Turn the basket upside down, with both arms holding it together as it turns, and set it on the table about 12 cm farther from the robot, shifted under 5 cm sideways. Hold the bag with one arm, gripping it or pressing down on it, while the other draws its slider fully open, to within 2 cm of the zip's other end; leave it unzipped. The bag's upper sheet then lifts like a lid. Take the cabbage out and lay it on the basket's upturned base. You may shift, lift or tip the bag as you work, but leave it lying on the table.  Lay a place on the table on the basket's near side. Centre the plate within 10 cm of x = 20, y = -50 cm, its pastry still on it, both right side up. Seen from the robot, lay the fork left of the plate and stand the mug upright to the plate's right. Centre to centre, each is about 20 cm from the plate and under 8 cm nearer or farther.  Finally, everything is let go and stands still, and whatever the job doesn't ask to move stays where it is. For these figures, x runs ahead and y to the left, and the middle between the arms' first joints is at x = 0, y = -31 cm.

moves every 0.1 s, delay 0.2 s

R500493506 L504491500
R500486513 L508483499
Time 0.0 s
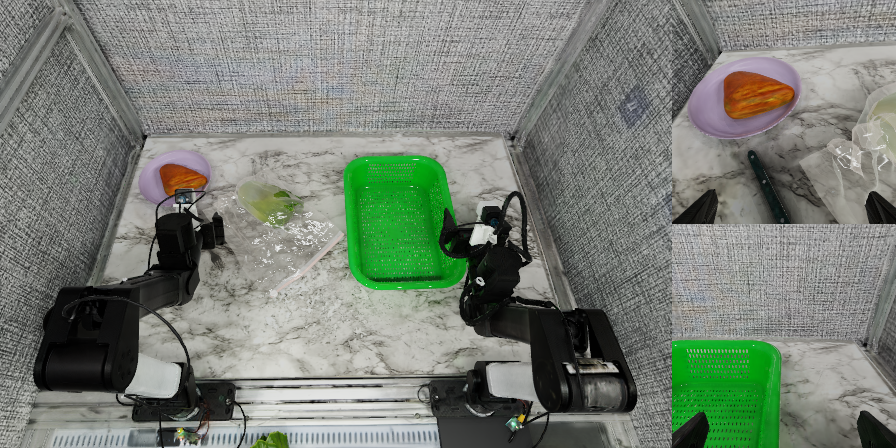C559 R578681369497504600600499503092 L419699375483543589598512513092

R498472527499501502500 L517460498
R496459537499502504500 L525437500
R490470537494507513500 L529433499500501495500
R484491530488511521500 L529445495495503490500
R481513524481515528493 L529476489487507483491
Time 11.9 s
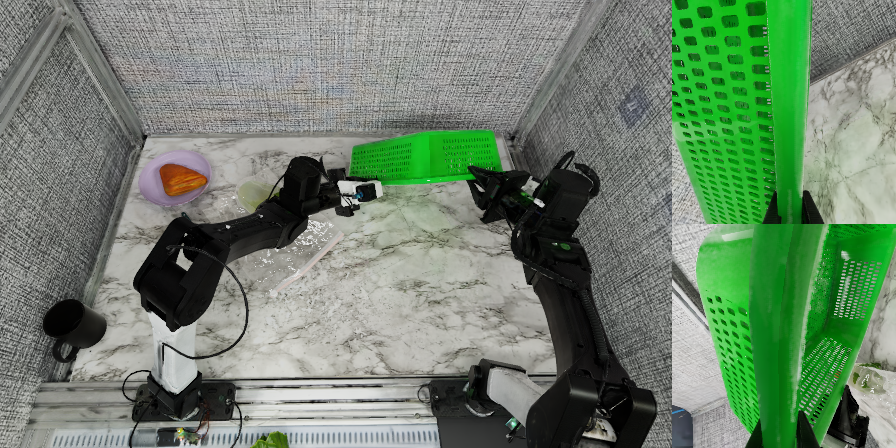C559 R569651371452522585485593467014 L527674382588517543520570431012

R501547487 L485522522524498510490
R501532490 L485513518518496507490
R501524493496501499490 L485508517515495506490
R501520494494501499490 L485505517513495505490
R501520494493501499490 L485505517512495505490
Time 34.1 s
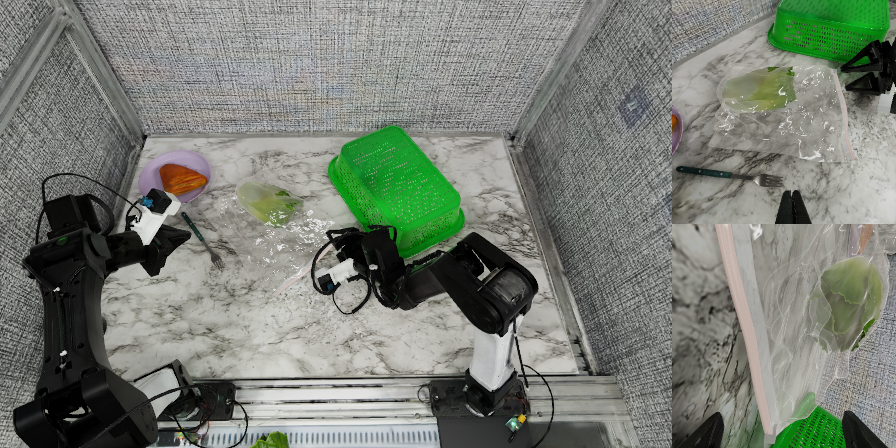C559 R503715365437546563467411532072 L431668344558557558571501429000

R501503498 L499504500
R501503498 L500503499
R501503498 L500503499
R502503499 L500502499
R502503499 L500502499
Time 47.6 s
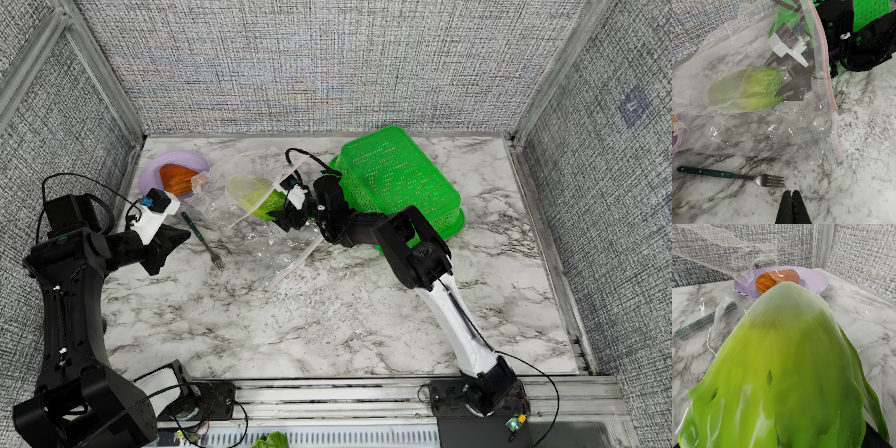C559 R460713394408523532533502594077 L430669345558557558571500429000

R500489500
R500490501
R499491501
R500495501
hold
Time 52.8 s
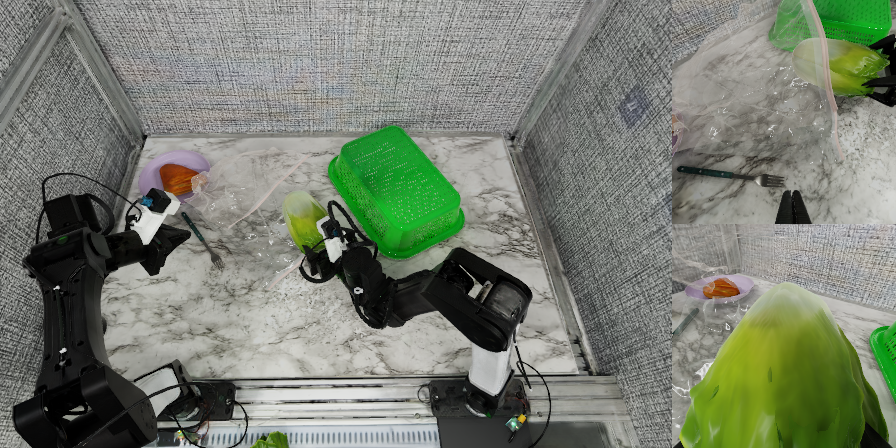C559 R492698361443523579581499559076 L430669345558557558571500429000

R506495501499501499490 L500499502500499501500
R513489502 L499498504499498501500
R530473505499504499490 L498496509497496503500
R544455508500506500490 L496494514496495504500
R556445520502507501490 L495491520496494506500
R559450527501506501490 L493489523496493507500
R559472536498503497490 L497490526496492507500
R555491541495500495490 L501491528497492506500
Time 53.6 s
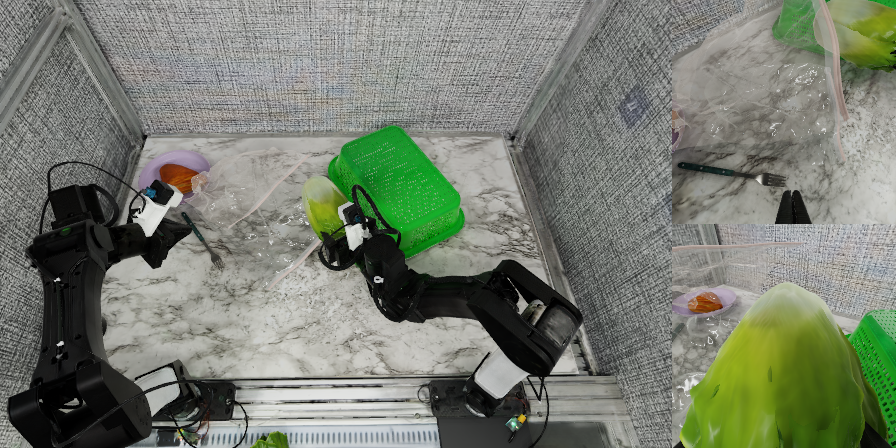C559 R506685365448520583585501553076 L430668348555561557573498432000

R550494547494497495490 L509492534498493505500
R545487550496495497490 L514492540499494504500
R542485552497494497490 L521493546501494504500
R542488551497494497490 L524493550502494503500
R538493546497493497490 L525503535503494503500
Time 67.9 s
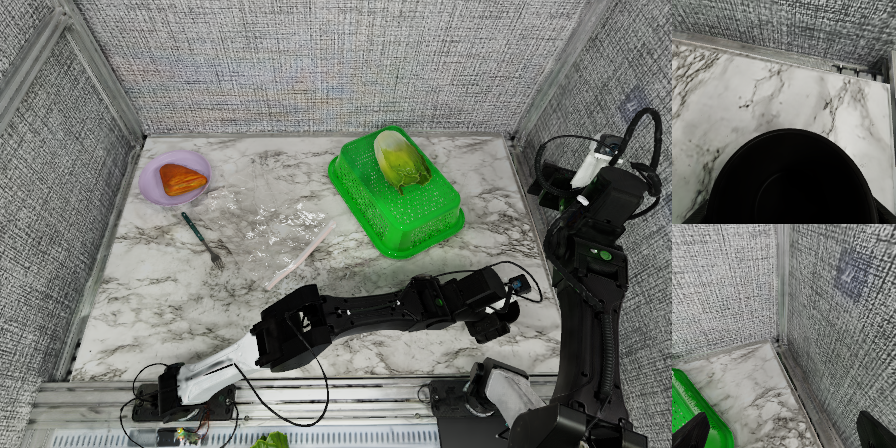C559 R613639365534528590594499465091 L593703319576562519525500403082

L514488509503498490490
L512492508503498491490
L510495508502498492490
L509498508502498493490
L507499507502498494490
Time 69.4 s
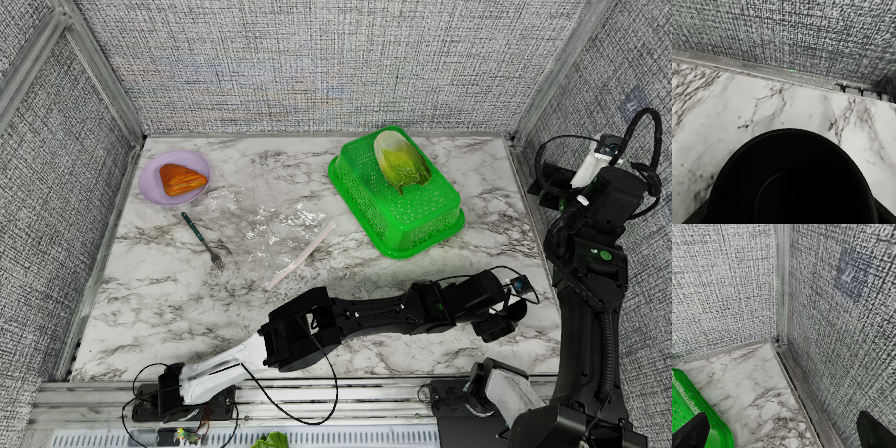C559 R613639365534528590594499465091 L598704321582553522526500403082

L500499502
L500498502
L500499502
L500499502
L500499502
L500499501
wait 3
L500499500500500500514
L500499500500500500510
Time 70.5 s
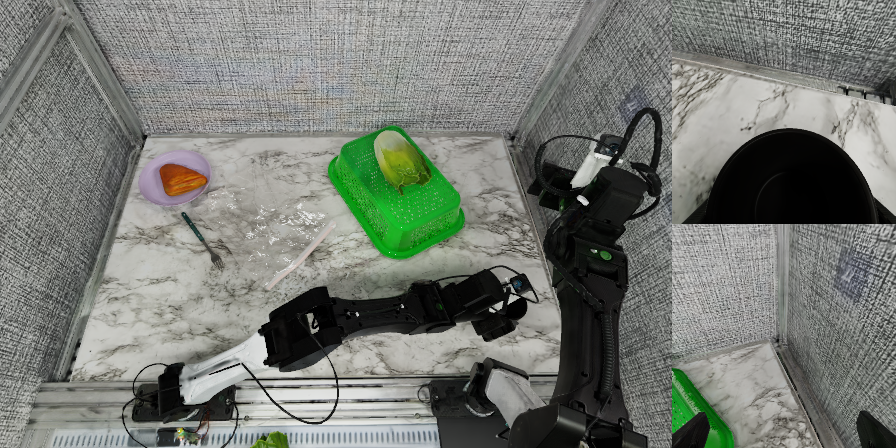C559 R613639365534528590594499465091 L598704322582552523526500404082

L500499500500500500510
hold
L500500497
L500500497
L495497496
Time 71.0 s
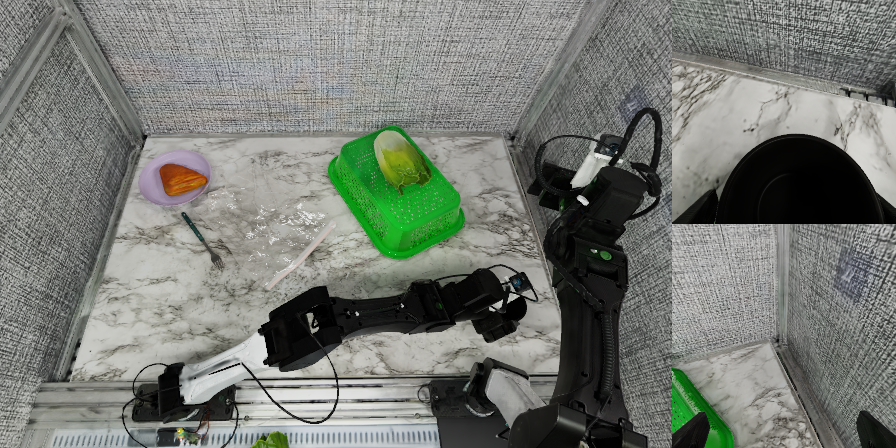C559 R613639365534528590594499465091 L598704322582552523527501404092

L490494495
L476486491
L465473488
L458452489500500496500
L458436492501498492500
L444441507499491489500
L428456520495484490500
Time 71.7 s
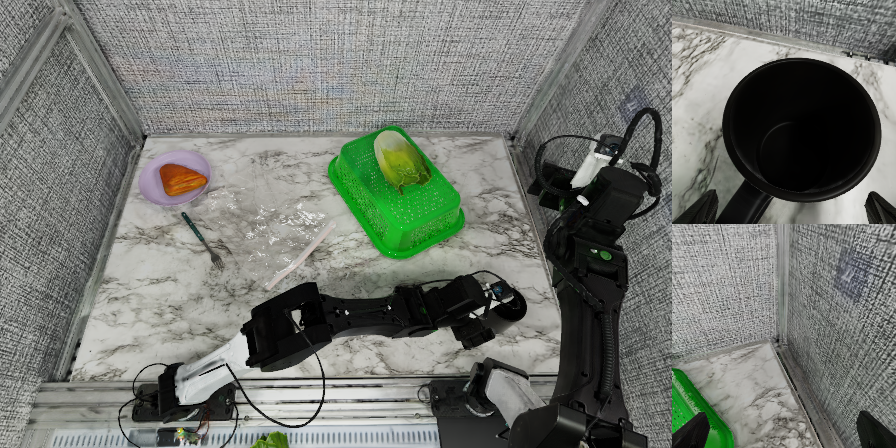C559 R613639365534528590594499465091 L585706319578559522527500404092

L415472532492478491500
L411478538491475491500
L412477536491474490500
L413475533491475489500
L414475531491475489500
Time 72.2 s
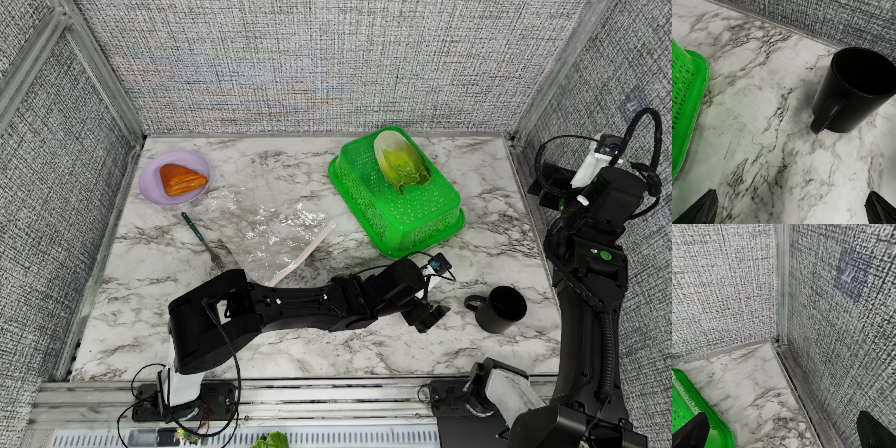C559 R613639365534528590594499465091 L553696328575556536548492413092

L412478531490475489500
L410483530490475490500
L409489528489475492500
L410495524488475492500
L412500520487475491500
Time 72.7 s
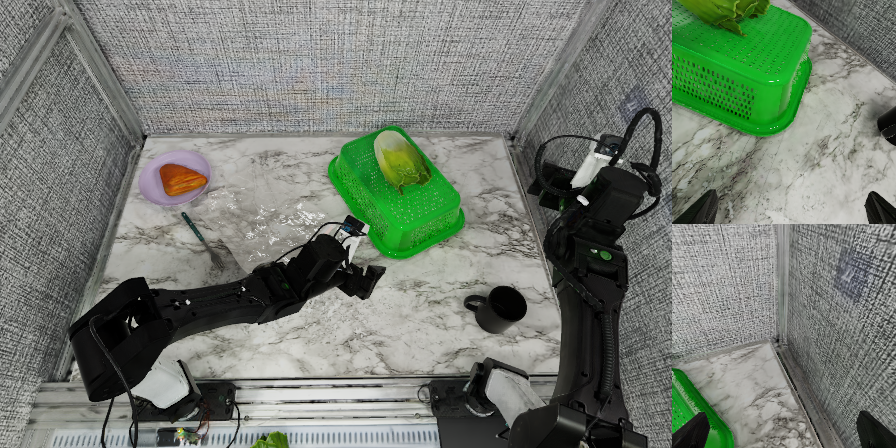C559 R613639365534528590594499465091 L517687343565551556574476437092

L414506515486474489486
L417508513486473487486
L420510511487471485480
L422510511487470483488
L423511510488469481481
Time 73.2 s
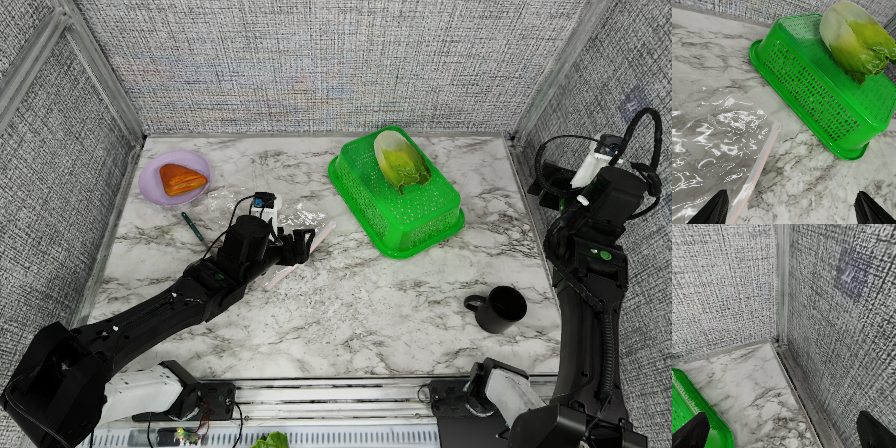C559 R613639365534528590594499465091 L479683356544549575588459475076

L424511510489468480487
L425511510489467479481
L427511510489467479488
L427513512489468480482
L428514516489470481488
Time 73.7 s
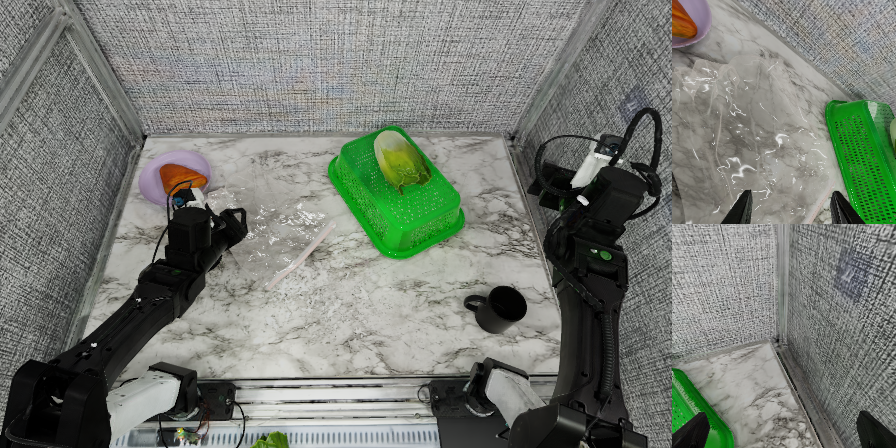C559 R613639365534528590594499465091 L448684364519549585578440517048

L428517522490474484493
L428521526490478486500
L429529528489482489500
L430532530488485490500
L440533529489489492500
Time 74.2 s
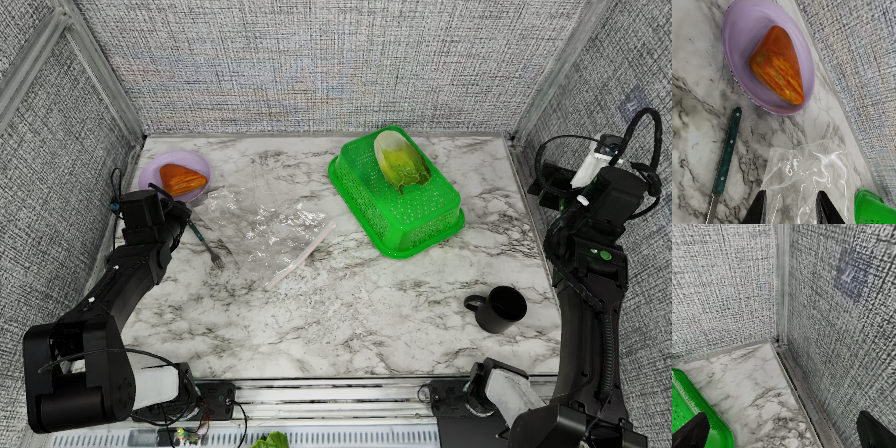C559 R613639365534528590594499465091 L409691374488560579545432558031

L450534527491492493500
L475533521494497495500
L493532516496501496500
L504523511498503497500
L506512511501503498500
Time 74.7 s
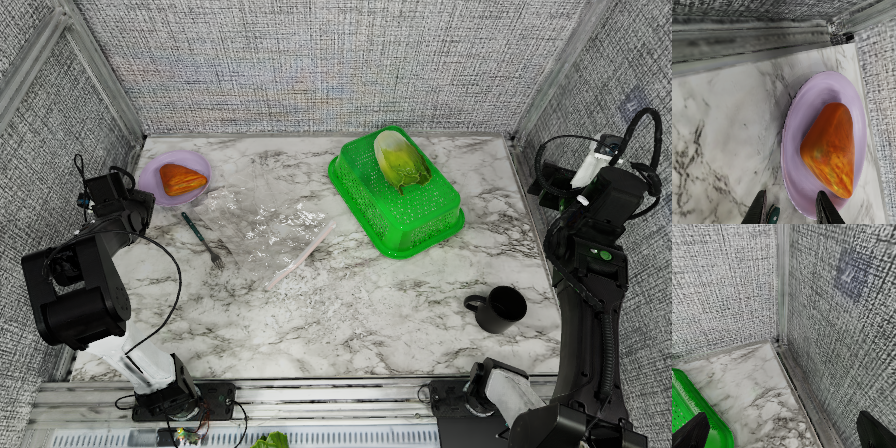C559 R613639365534528590594499465091 L384705385479570568528437573031

L506502509502503499500
L507497507502503499500
L507497505501503499500
L508499503501503499500
L508500502500503499500
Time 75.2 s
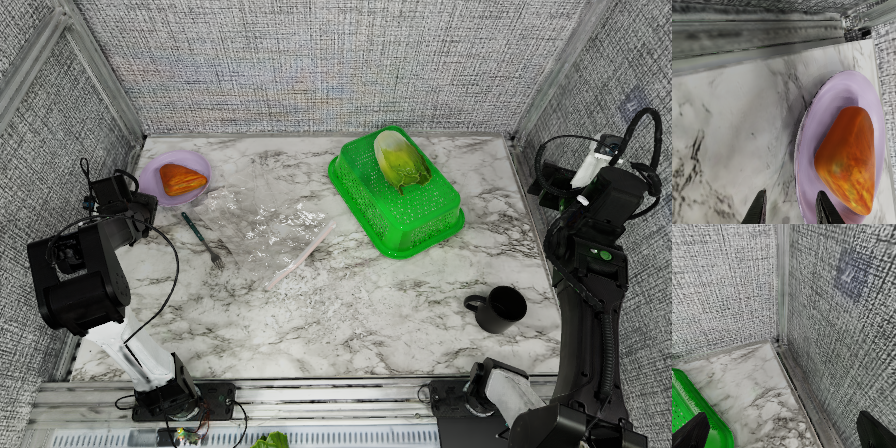C559 R613639365534528590594499465091 L383710387480571568527438573031

L509501501500503499500
L508502501
L506502500
L503502499
L501502498
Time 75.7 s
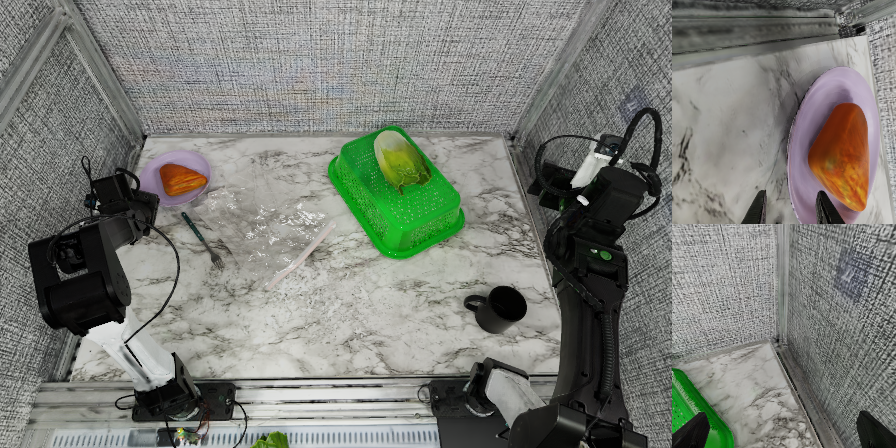C559 R613639365534528590594499465091 L385710388481570569528437572031

L501502498
L500502498
L500502498
L500502498
L501502498
L500502498
L500501498
L500502498
L500502498
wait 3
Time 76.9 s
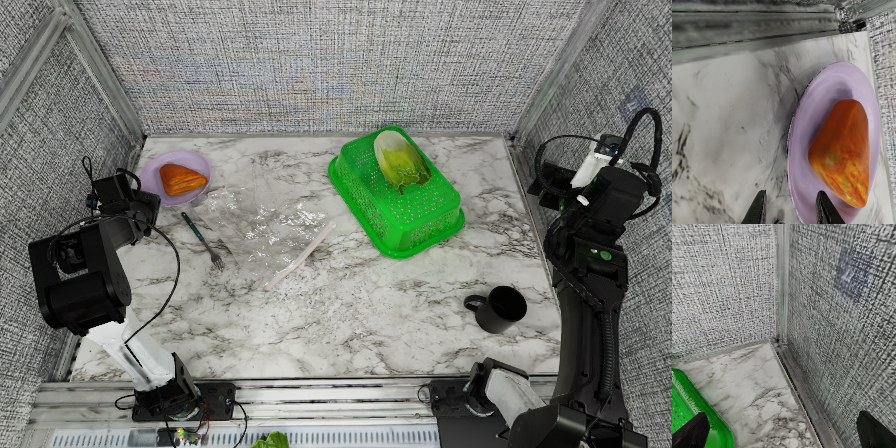C559 R613639365534528590594499465091 L385710388482570569529437572030

hold
L499501502
L499503503
L498505506
L497508509
L496508512
L495503516
L494498519504500501500
L494495521505500501500
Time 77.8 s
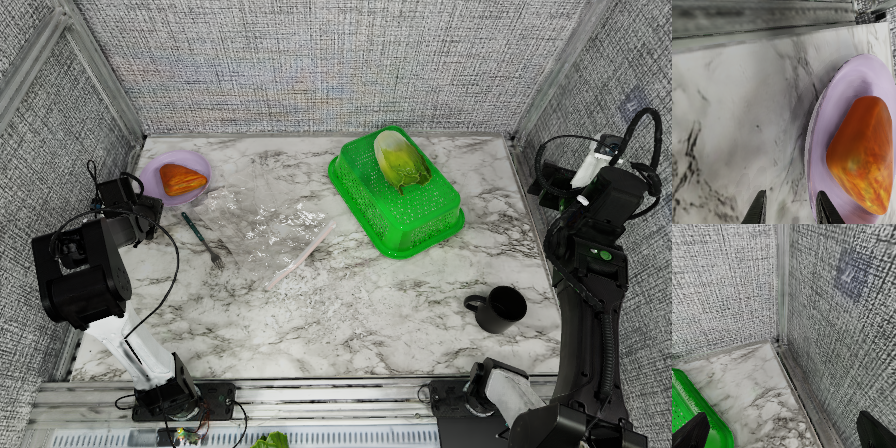C559 R613639365534528590594499465091 L385715388483573566528439574030

L494497520505500501500
L495499518504500501500
L496501517504500501500
L496501517504500501500
L497502515
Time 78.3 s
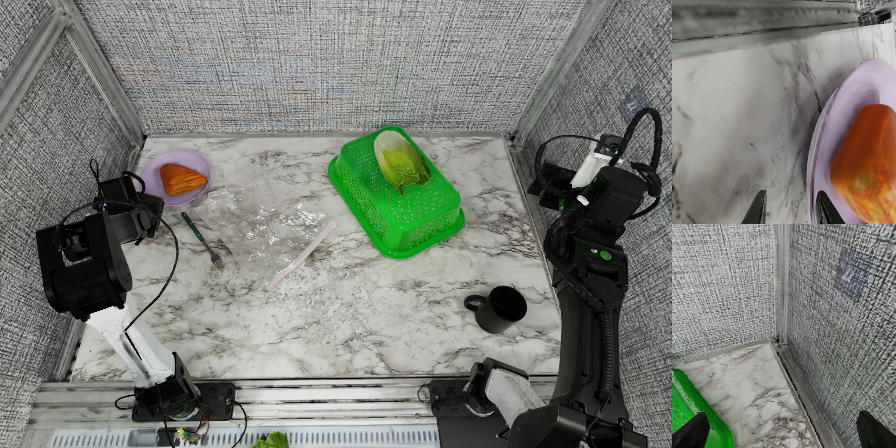C559 R613639365534528590594499465091 L384718391483573566528439574030

L497502514
L498497513
L498496511
L499497509
L499497509
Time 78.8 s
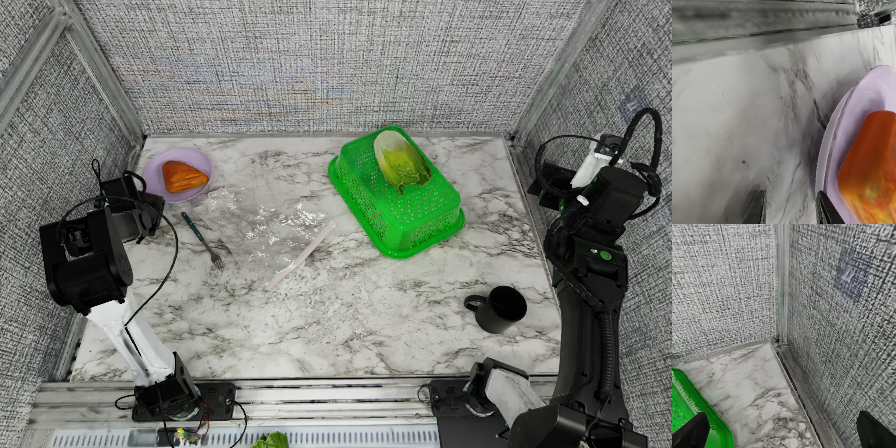C559 R613639365534528590594499465091 L383720393483572567528438573030

L499497509
L499497508
L500497507
L500497505
L500497503
L499497502
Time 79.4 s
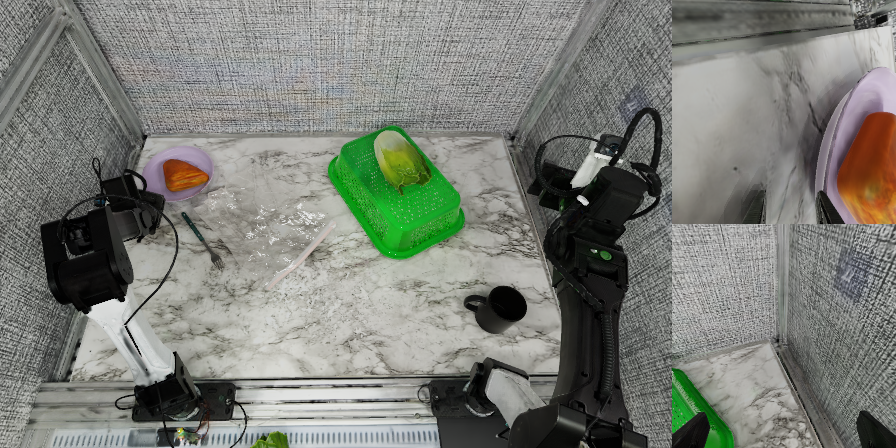C559 R613639365534528590594499465091 L383720395483571568529438573030

L499497501
L499497501
L499497501
L499497501
L499498501
L499498501
L499498501
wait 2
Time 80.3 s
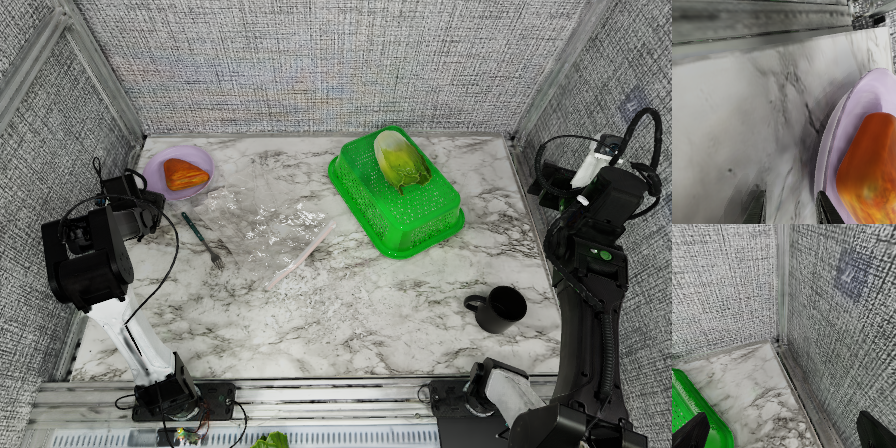C559 R613639365534528590594499465091 L383720395483571569529437572030

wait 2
L499497497
L497494495
L498488495
L499481496
L501477499
L502475502
L504481506
L505491505
L507500503
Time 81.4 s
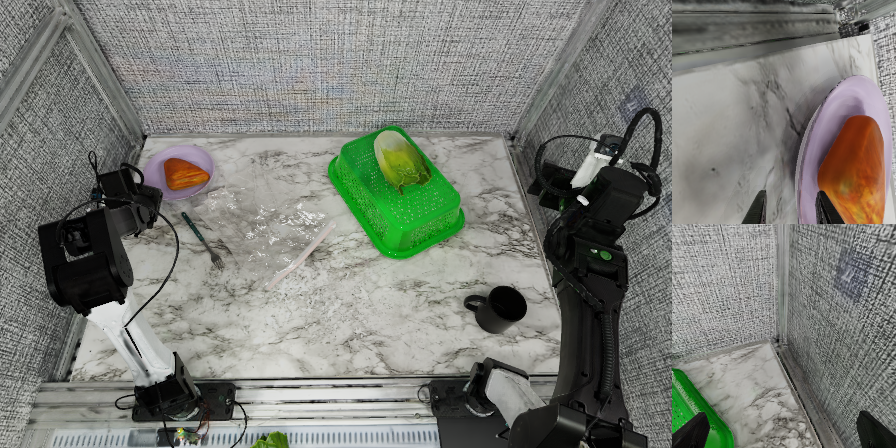C559 R613639365534528590594499465091 L382714397482569570529436571030

L507508501497500499500
L505516498496499499500
L503522497495499499500
L503522499496499500500
L503520502497499500500
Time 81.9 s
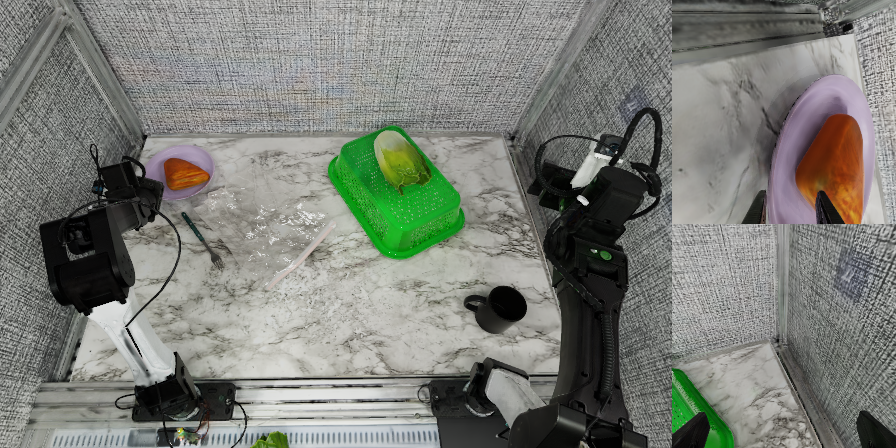C559 R613639365534528590594499465091 L384712400483568571529435570030

L502514504
L501510504
L500507502
L499506499
L499507498498498501500
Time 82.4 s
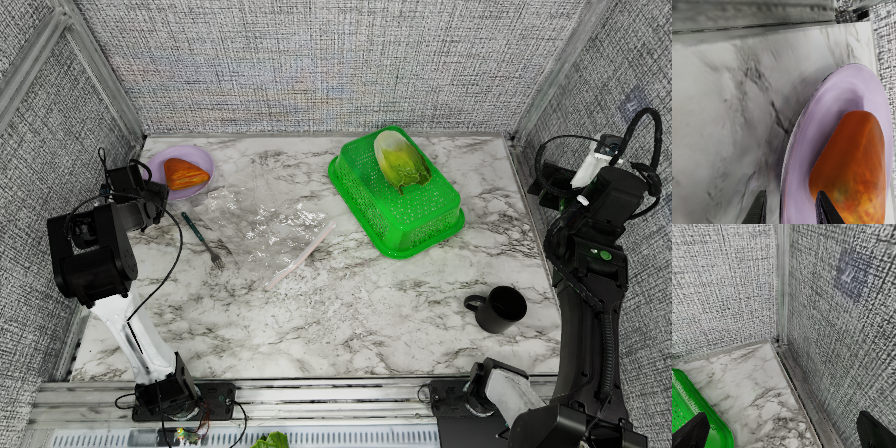C559 R613639365534528590594499465091 L385717401484570570529435571030

L499508497497498501500
L499508497497499501500
L500507497
L500505497
L500503498
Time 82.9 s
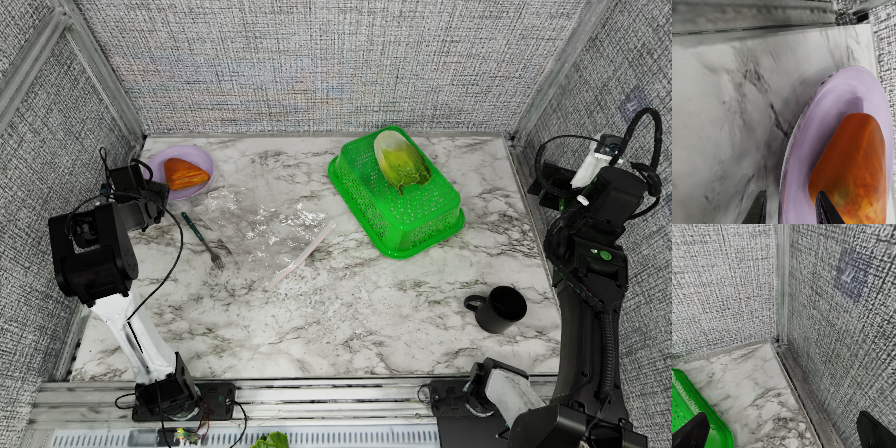C559 R613639365534528590594499465091 L385718402483570570529436571030

L500503498
L501503498
L501502498
L501502499
hold
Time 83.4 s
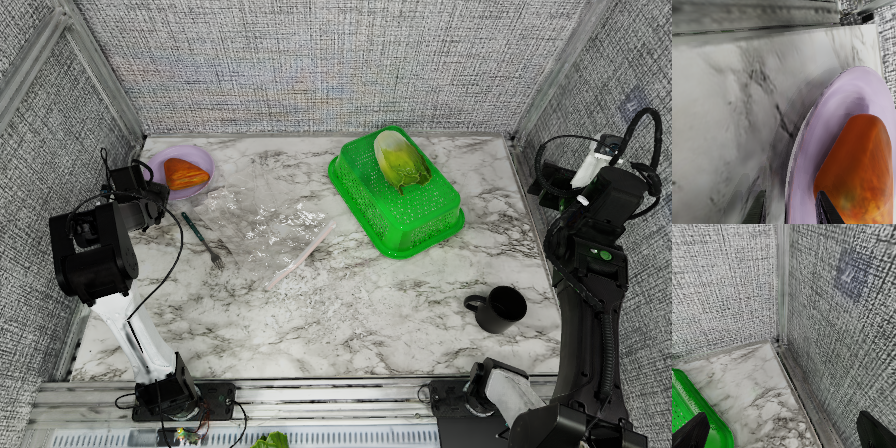C559 R613639365534528590594499465091 L385718401483570569528437572030

hold
hold
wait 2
L500499500500500500471
L500499500500500500471
L500499500500500500488
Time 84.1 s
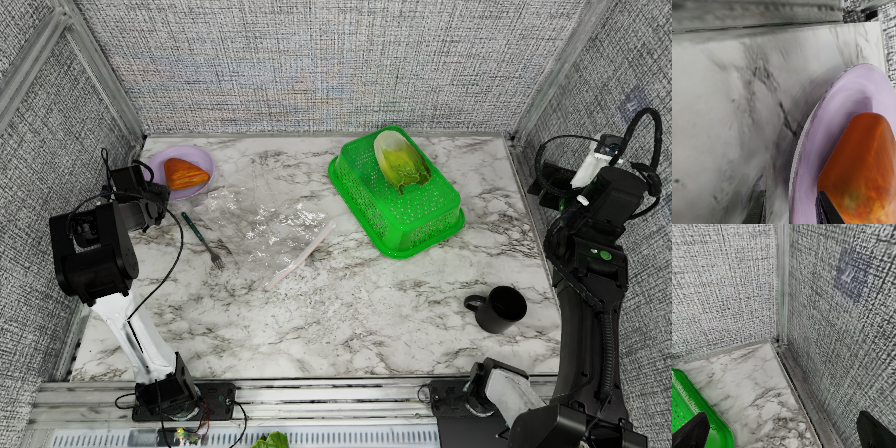C559 R613639365534528590594499465091 L385719401483571568529437572021

L500502498
L501502498
L501502498
L501495498
L501489498
L500471498
L501454498
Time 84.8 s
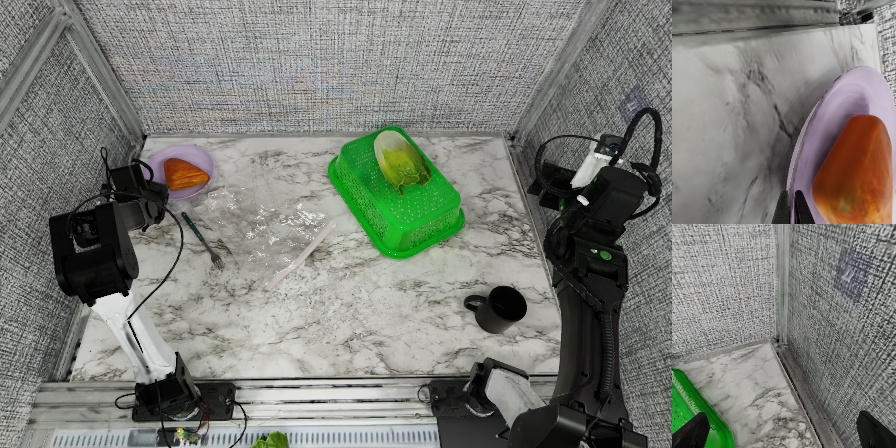C559 R613639365534528590594499465091 L385718402483570569529437572003

L501436498
L499421502504500501498
L498410506507500502498
L499409505508500502498
L506418496506501501498
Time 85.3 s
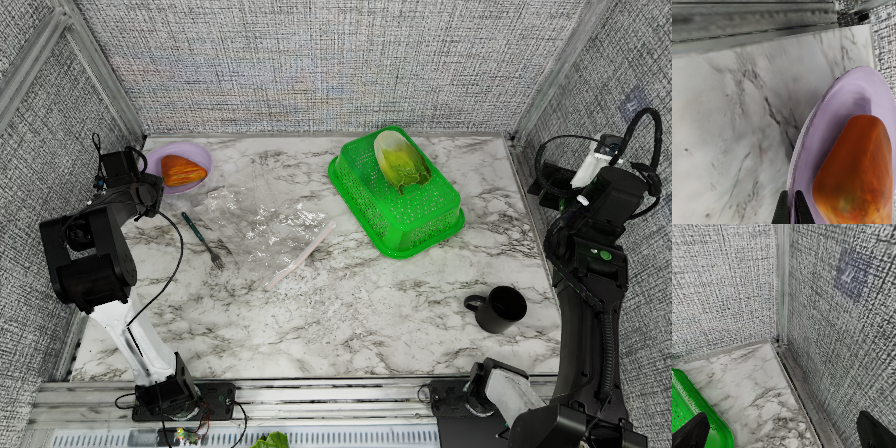C559 R613639365534528590594499465091 L385707400484575564528441576003

L513427486505502501498
L529440470504504500498
L541446458504506500498
L552454447505508500498
L558463440505509500498
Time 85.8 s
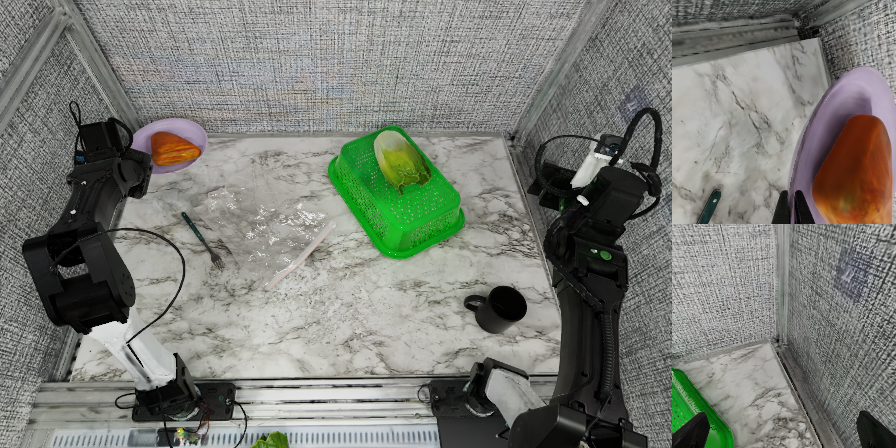C559 R613639365534528590594499465091 L388686398484574566530440574003

L559469437505509500498
L559472438505509500498
L558474441505510499498
L559477443505510499498
L563486448504514498498
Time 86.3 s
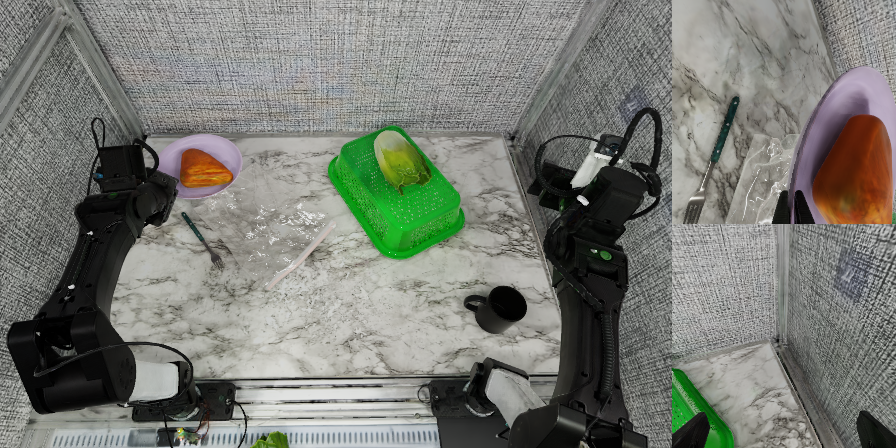C559 R613639365534528590594499465091 L415674372495573568543440568003

L567495452503518498498
L570503458502522497498
L572507463502524497498
L574507466503525497498
L575505467504526496498
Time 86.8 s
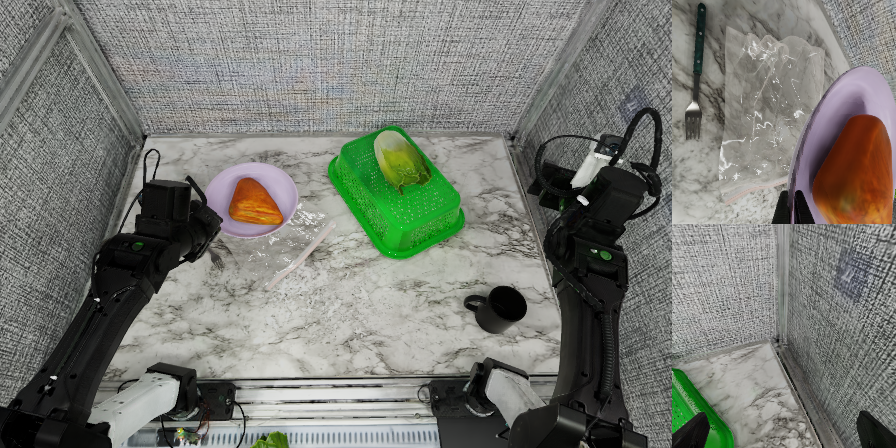C559 R613639365534528590594499465091 L445672351515573567561440551003

L575505470505525495498
L576504474506523494498
L577508480506520493498
L578513484505518492498
L578518487505516491498
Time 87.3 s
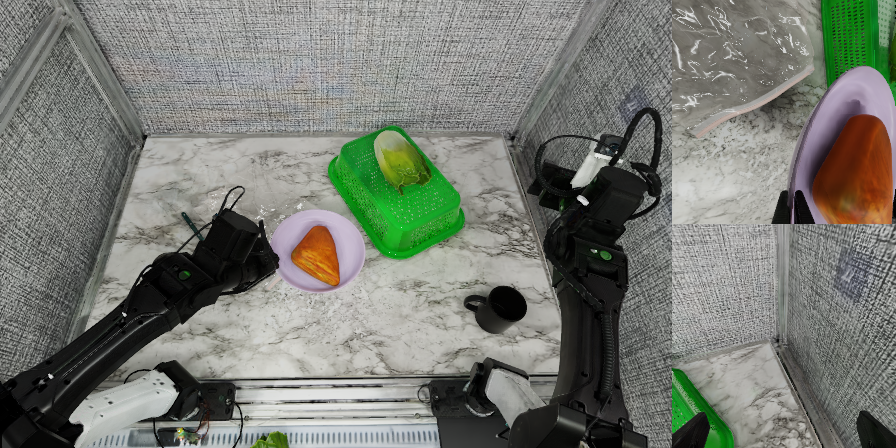C559 R613639365534528590594499465091 L476680335539576552579443523003

L579520490505514490498
L581521491506513489498
L583521492506512488498
L573519496506510487498
L565514500505507486498
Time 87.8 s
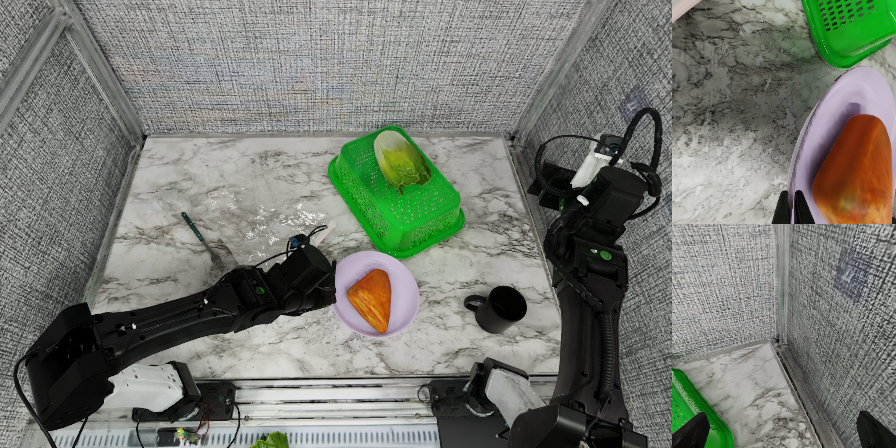C559 R613639365534528590594499465091 L505697325549579537584446502003

L548505507506503484498
L536501510506501484498
L526499510505499484498
L518504508504499487498
L512506505503499490498
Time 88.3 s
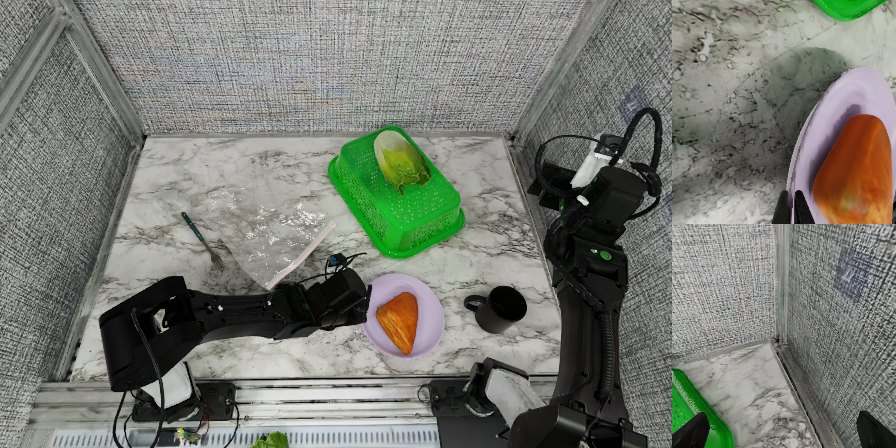C559 R613639365534528590594499465091 L520712322554577533583445493003

L511503504502499490498
L509500504502499491498
L507501503501499493498
L505501502501499494498
L503501501500499495498
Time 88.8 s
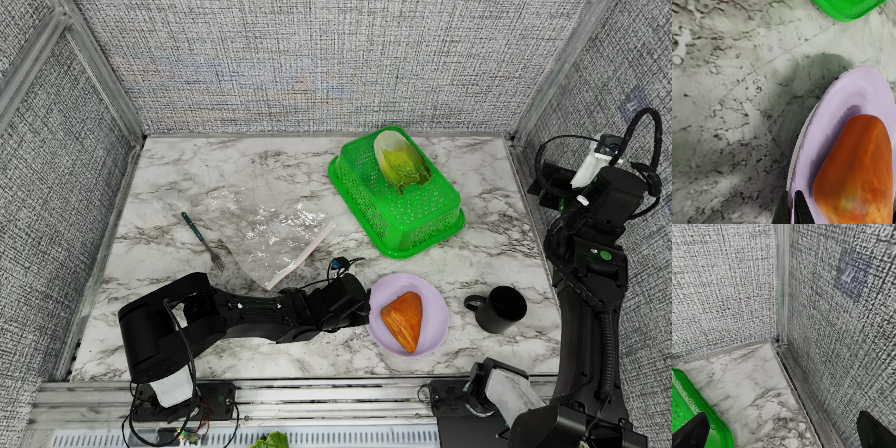C559 R613639365534528590594499465091 L523717324558573535580440491003

L502500500500499496498
L501499500500499497498
L501499500500499497498
L500499500500499497498
L500499500500499497527
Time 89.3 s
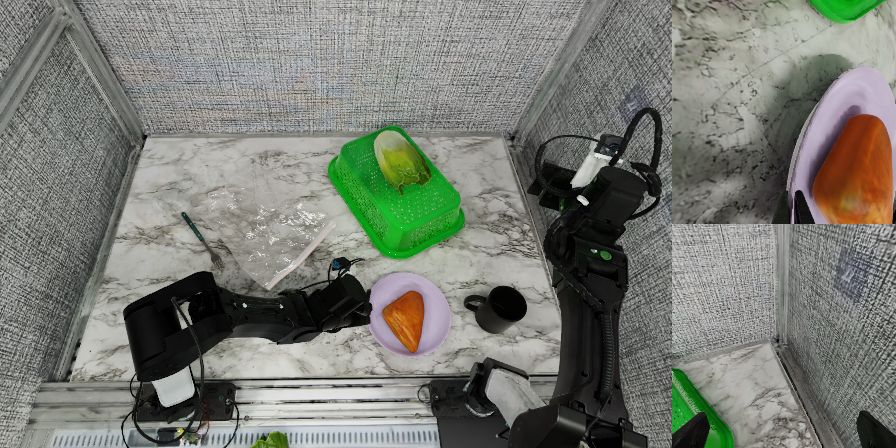C559 R613639365534528590594499465091 L524718324560572535579439491003

L501499500500499497527
L501498500500499498519
L501498500
hold
hold
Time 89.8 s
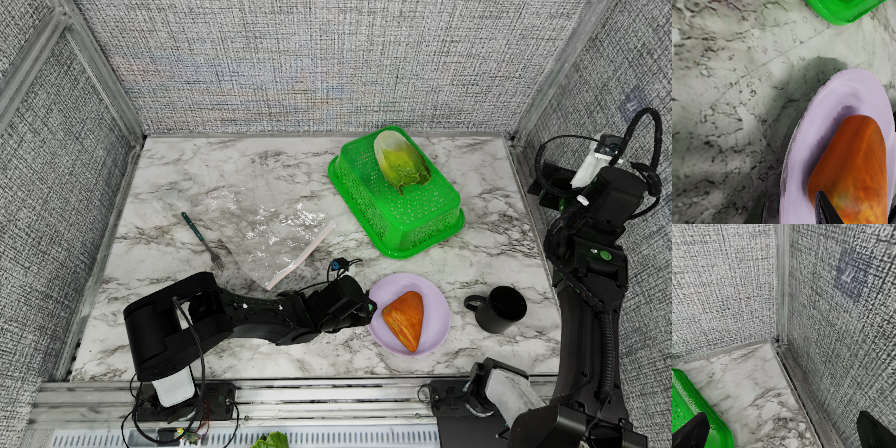C559 R613639365534528590594499465091 L524718324561570536577437491029

L497497499
L496493498
L491483496
L487473494
L481462494
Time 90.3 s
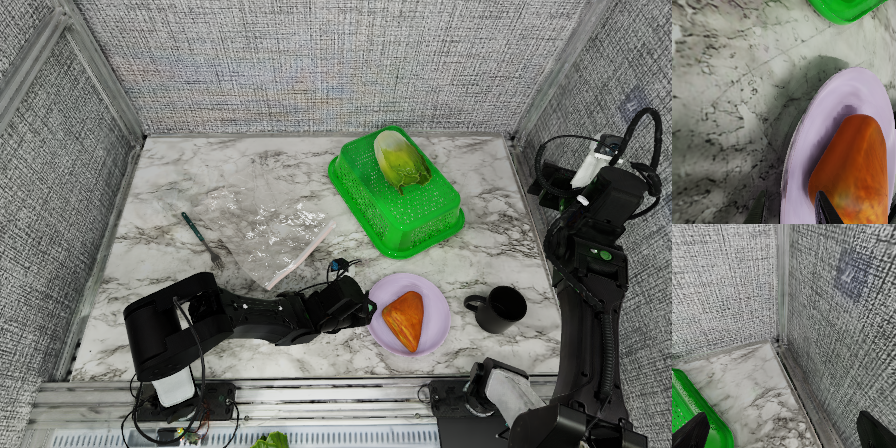C559 R613639365534528590594499465091 L524718324561571536577437492029

L476460495
L455457507
L435455518497500504500
L415462526494497508500
L408472521490497512500
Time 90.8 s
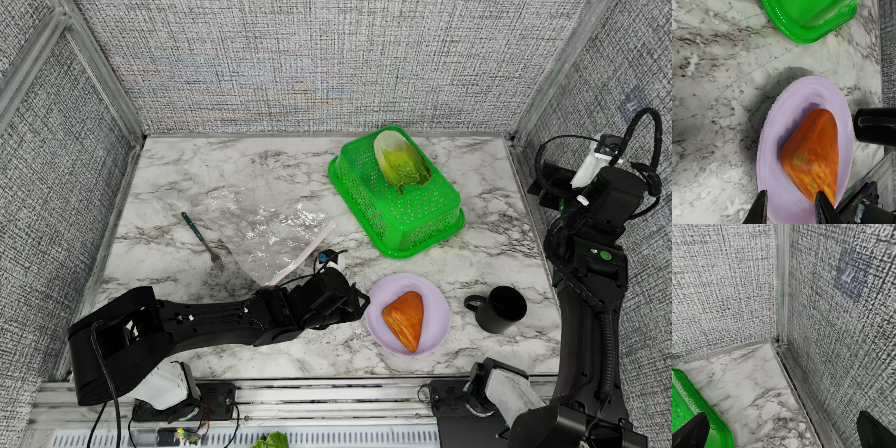C559 R613639365534528590594499465091 L516701324564567538574434492029

L405489511484497516500
L404495507481496517500
L403495504479495517500
L404493501479495516500
L410494506478495515500
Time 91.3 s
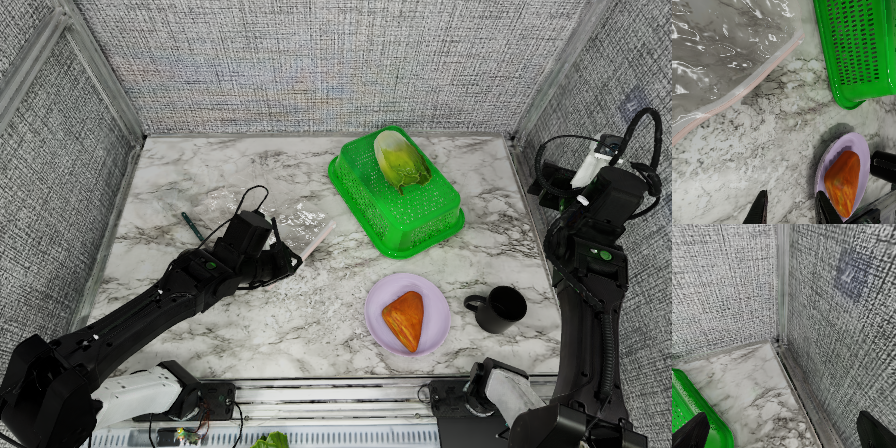C559 R613639365534528590594499465091 L478690340547578541581443514029

L416498510477495515500
L426505522476494515500
L434507532476493514500
L442511548477491516507
L447514559477488517507
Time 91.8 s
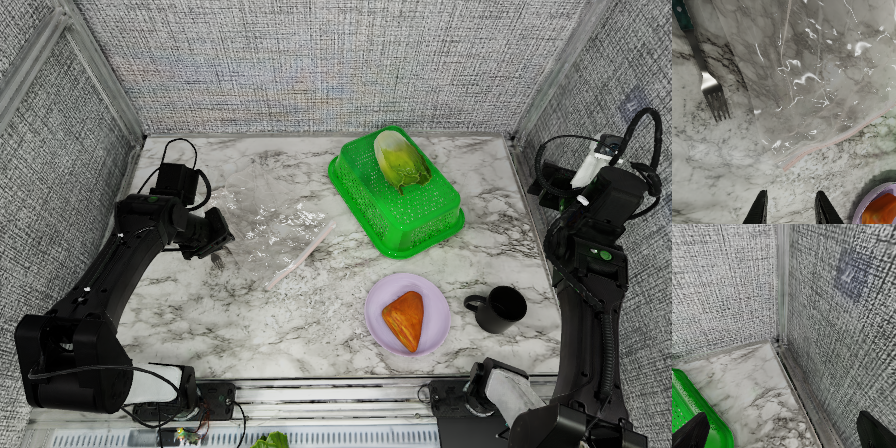C559 R613639365534528590594499465091 L441689352525593527584465542029

L451518555479488516507
L453520545480487515500
L456525518483490511500
L460528499487492508500
L466529484489496504500
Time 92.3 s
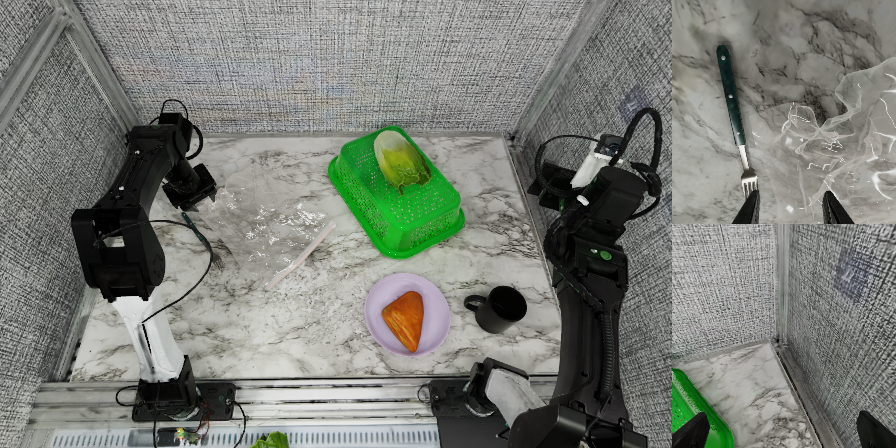C559 R613639365534528590594499465091 L423698382505599510581490558039

L471528485492498502500
L479525489494500501500
L485521492495501501500
L491512493496501501500
L494506493497501501500
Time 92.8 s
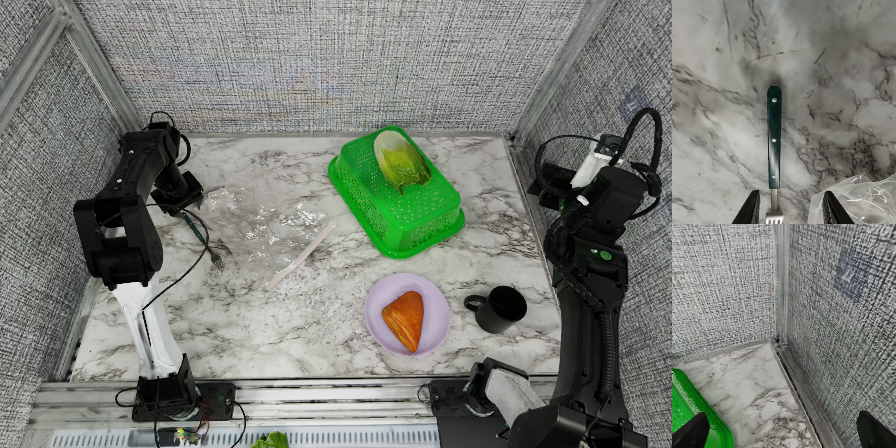C559 R613639365534528590594499465091 L412708381501600503577498564039

L495504492496501500500
L496503491496501500500
L496501491496501500500
L496502490496501500500
L496501490496501500500
